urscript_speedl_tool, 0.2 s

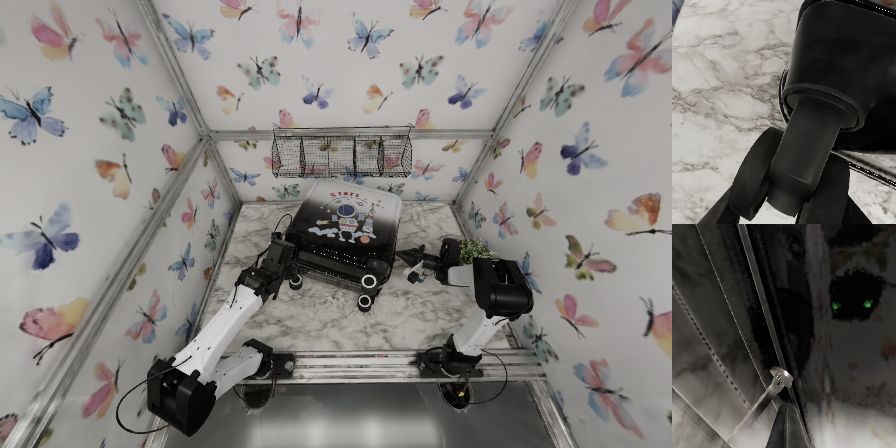R 246 780 478, -90 16 40, -7 -97 24, 0. L -181 706 391, -8 75 65, 99 2 10, 59. Camera 897, 0 78 63, 100 0 0

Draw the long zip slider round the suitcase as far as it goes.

speedl(in_tool([0.002, 0.000, 0.000, 0.00, 0.00, 0.00]), a=5) # right
rq_move(255) # right
speedl(in_tool([0.002, 0.002, 0.002, 0.00, 0.00, 0.00]), a=5) # left
rq_move(191) # left
